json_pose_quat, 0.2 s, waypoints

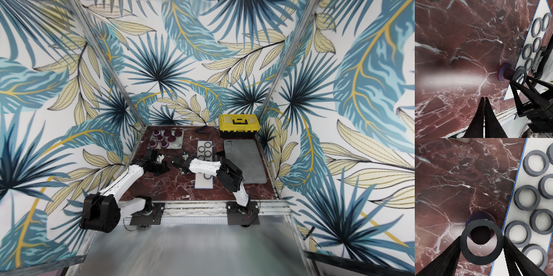R 252 65 65, 43 8 -90, 25 -97 3, 65. L 227 202 88, 23 -44 -87, 24 -84 49, 0. Camera -110 -56 888, 62 -2 -79, -2 -100 2
{"right": {"position": [0.252, 0.065, 0.065], "rotation": [0.012, -0.967, -0.127, -0.221], "gripper": 0.065}, "left": {"position": [0.227, 0.202, 0.088], "rotation": [0.243, 0.956, 0.145, 0.083], "gripper": 0.000}}

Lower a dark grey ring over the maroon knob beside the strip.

{"right": {"position": [0.256, 0.073, 0.070], "rotation": [0.027, -0.964, -0.123, -0.233], "gripper": 0.024}, "left": {"position": [0.229, 0.199, 0.088], "rotation": [0.241, 0.957, 0.140, 0.080]}}
